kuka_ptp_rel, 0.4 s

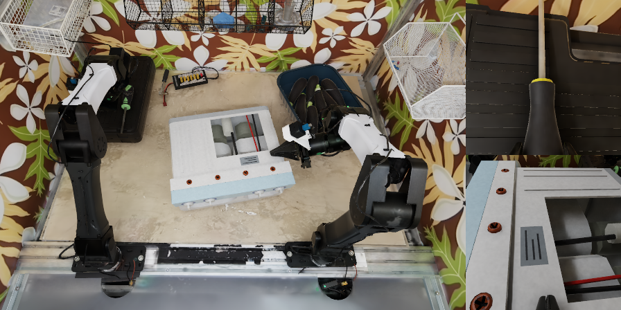R joints -5 90 61 -74 -67 -106, 245 -171 180, -2 93 -37, 100 3 3, 0. L joints -1 135 121 -68 -39 -92, 489 398 99, 11 63 -76, 99 0 15, 28. Camera -113 -36 834, 48 -2 -88, -2 -100 1

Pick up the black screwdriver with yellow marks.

R: PTP_REL {A1 0.07, A2 -0.14, A3 -0.14, A4 0.13, A5 -0.02, A6 0.15}
L: PTP_REL {A1 -3.60, A2 -17.85, A3 -23.83, A4 3.83, A5 -0.45, A6 -3.18}
L: GRIP(0.0)
